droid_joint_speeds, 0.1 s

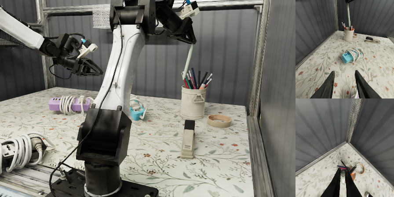R joints 5 128 139 -57 37 27, 564 -354 289, 60 -55 -58, -64 -77 7, 8. L joints -17 123 88 0 53 25, 480 17 158, 23 -91 -34, -96 -27 7, 46. Camera -300 -512 298, 90 35 -26, 36 -93 0

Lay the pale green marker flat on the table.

[0.15, -0.04, 0.06, -0.31, -0.25, 0.46, 0.97, -0.07, 0.12, 0.09, 0.23, -0.08, -0.21, 0.53]
